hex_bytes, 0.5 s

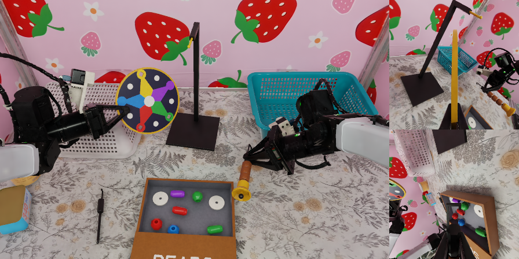R 132 577 453, -79 59 18, 53 80 -29, 14. L -167 484 518, 85 9 52, 49 -51 -71, 5. Camera 714, 0 73 69, 100 0 0

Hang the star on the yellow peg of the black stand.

800800800800800800FFF8DE896A69510765B5AFFF
